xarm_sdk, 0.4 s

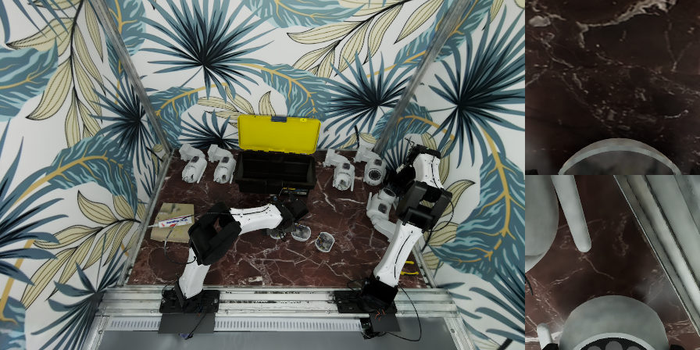R 424 -515 76, 6 8 -100, -53 -84 -10, 61. L 273 -3 29, 35 5 -94, 16 -99 1, 85. Camera -125 58 884, 62 0 -79, 0 -100 0
right.set_servo_cartesian([423.7, -515.4, 76.2, -174.4, -0.8, -32.2])
right.set_gripper_position(580)
left.set_servo_cartesian([273.0, -2.5, 29.3, 179.5, -20.7, 9.2])
left.set_gripper_position(798)

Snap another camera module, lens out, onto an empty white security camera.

right.set_servo_cartesian([412.3, -502.2, 83.5, -174.1, -1.1, -31.6])
right.set_gripper_position(474)
left.set_servo_cartesian([273.3, -3.1, 28.9, 179.4, -20.7, 9.2])
left.set_gripper_position(804)
